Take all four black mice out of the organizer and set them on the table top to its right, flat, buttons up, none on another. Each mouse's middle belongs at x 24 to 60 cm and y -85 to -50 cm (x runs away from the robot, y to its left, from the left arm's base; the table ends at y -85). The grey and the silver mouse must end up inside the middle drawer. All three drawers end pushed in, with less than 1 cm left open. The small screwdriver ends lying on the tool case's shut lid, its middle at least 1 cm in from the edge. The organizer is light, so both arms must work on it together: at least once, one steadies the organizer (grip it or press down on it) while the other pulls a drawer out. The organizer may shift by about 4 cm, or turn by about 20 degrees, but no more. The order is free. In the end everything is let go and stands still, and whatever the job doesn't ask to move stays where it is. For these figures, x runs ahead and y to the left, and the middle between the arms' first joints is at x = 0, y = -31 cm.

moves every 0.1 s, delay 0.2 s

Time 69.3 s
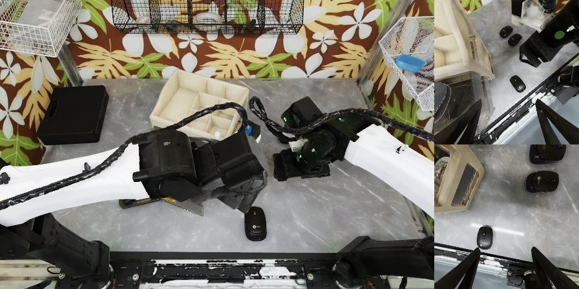C553 R543656340490597521599507515077 L507623327535578552580504440088

R468541461486511492500 L431487525502503508500
R476533469489510494500 L432496523498500505500
R483527475492509495500 L435505521495499503500
R494517484494507496500 L439513518492497501500
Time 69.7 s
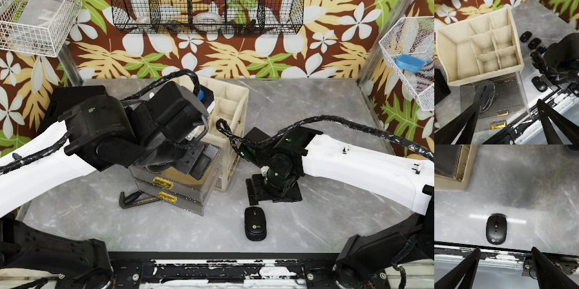C553 R530668328498600506599502510077 L484614340528576559582513445091

R501512489496505497500 L444516515491496499500
R506509491496503496500 L451518511491496497500
R507508492497501496500 L456518510491496495500
R508508492496500496500 L469515505493499495500
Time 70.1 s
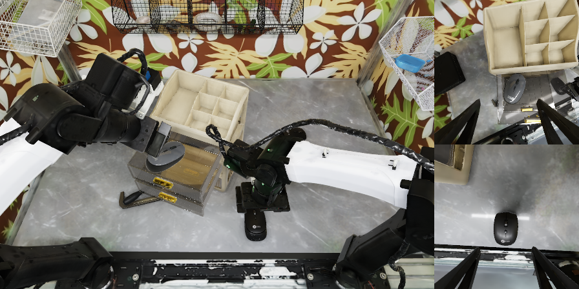C553 R525671325498600503600502504077 L460615350518579559590510459091

R508509492496500496500 L480512503494501495500
R508508492497499496500 L496509498496505496500
R507506494497499496500 L504507495497507497500
R504503496498499498500 L507507494498507498500
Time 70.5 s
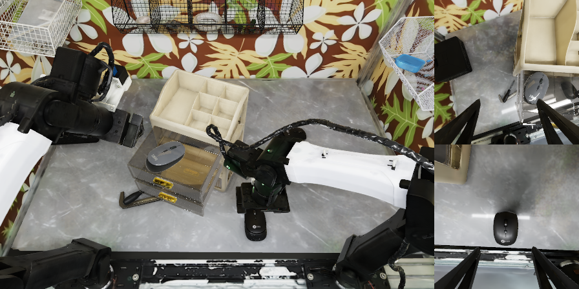C553 R526672324499600502600501503077 L445619354514582556595505469091

R503501498 L506506495498506498500
R502500498 L505506495498505499500
R502500499 L505505496499504499500
L504504496499503499500
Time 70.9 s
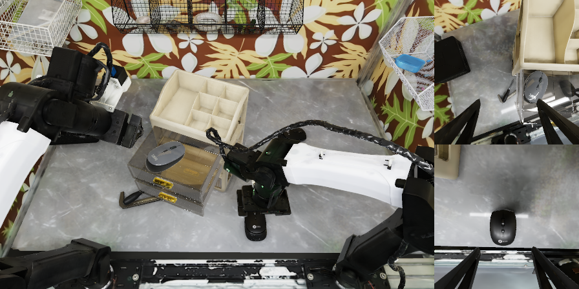C553 R527673323500600501600499503077 L446619354517582555594503466091

L503501497
L502498498
L501498499
hold
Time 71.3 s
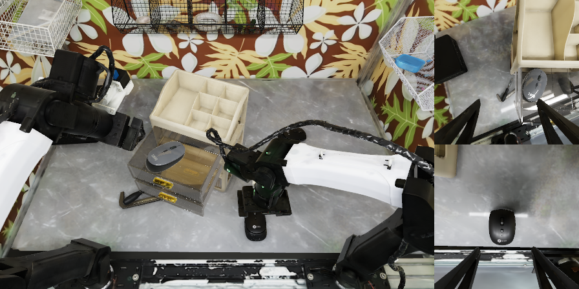C553 R527673322501600500600499503077 L447621353519583553593502464091

hold
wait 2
R497506498
R495512496501501500500
R492520495
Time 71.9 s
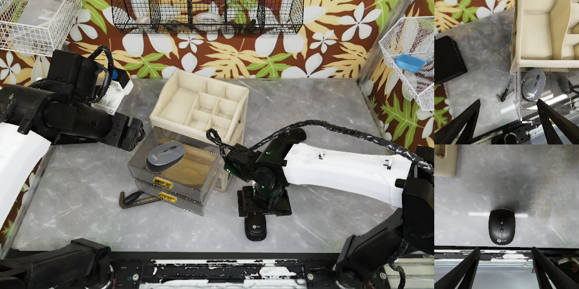C553 R527673322501600500600499503077 L447620353519583553593502464091

R489525496
R489525500502502502500
R490523504502503502500
R490519506503503503500
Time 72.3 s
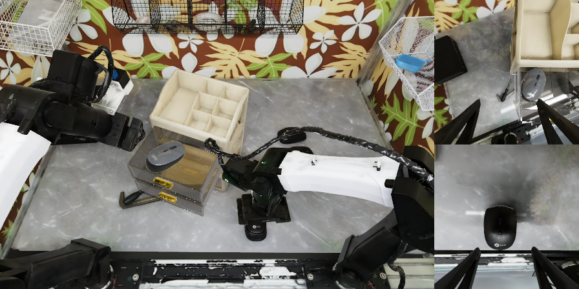C553 R527679319504600498600496505077 L447620353519583553593502464091

R490518506503502503500
R492512505503502503500
R492507505502502503500
R493503505502502503500
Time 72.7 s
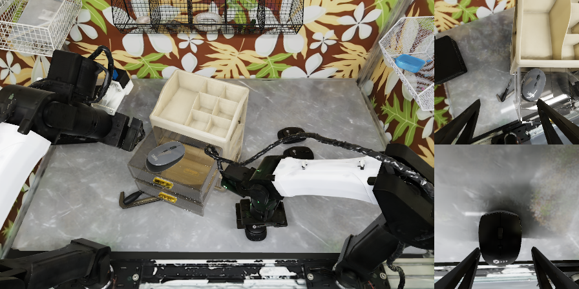C553 R527685319504600498600496504077 L447620353519583553593502464091

R494502504502501502500
R495502503
R496501502
R497501502
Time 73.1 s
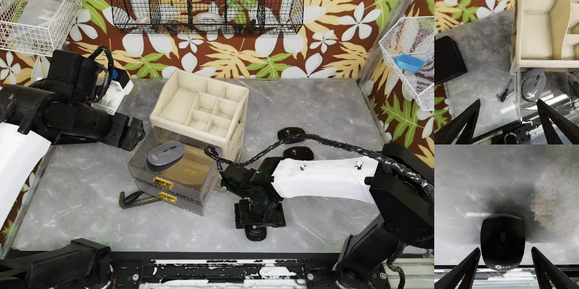C553 R526686320502600500600498503077 L447620353519582553593502464091

R498501501
hold
hold
hold
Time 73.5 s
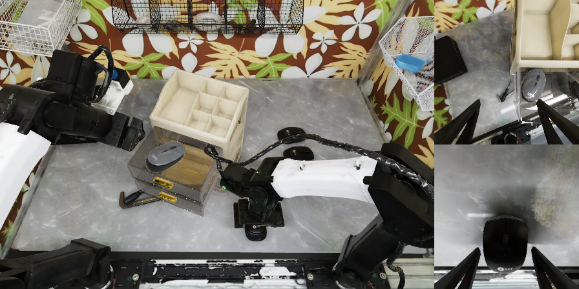C553 R525687320501600500600499502077 L447620353519582553593502464091

hold
R501500501500500499460
R501499501500500499460
R501499501500500500460
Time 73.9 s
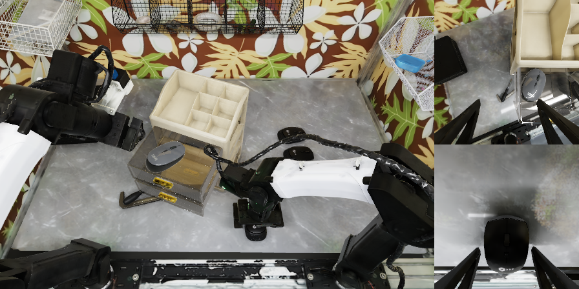C553 R525687320501600500600499502068 L447620353519582553593502464091

R500499501500500500460
R500499501500500500460
R500499501500500500460
R500491501
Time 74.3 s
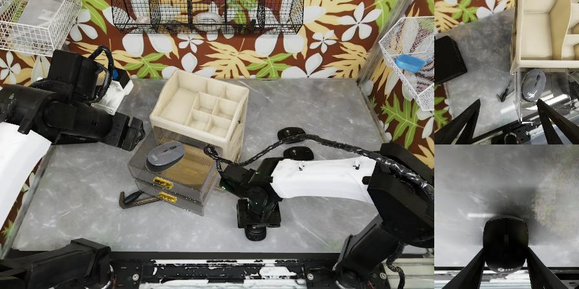C553 R525687320501600500600499502059 L447620353519583553593502464091

R500482500
R509472508500509500490
R515464516501518501490
R529467528502532502490
R539474534502543501490
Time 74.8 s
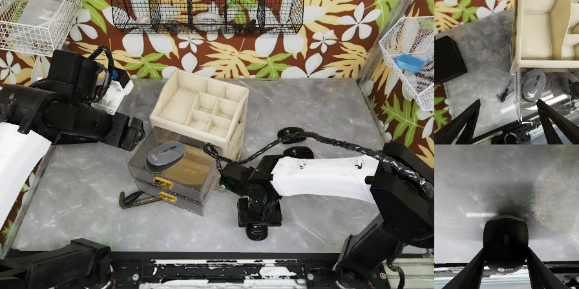C553 R526684321503600499600497499059 L447620353519583553593502464091

R545482537501549501490
R544485538501550501490
R542485539503551502490
R540483541505551503490
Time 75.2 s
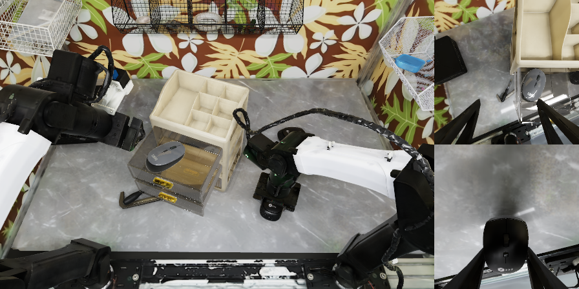C553 R538678333502600499590498457059 L447620353519583553593502464091

R540482542506551503490
R542482543507551503490
R537492537506545503490
R533503531504539503490
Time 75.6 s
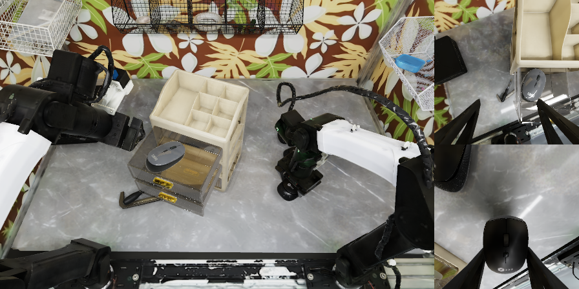C553 R553675346501600501554500416059 L447620353519583553593502464091

R518516520501525502490
R507523514501513501490
R499523508500505501490
R498521504499503501490
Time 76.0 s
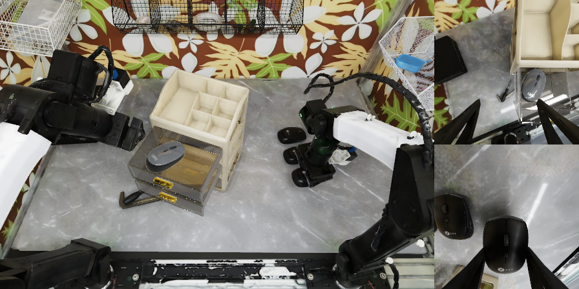C553 R563677354502600502520502402059 L447620353519583553593502464091

R498515505
R498511505500501501490
R498510503
R498510502499501500490
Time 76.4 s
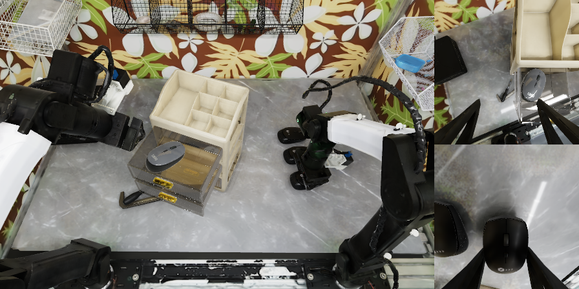C553 R563684355502600499517499401059 L447620353519583553593502464091

R499507501
R499504500
R499499501501500501520
R499497501501500501520
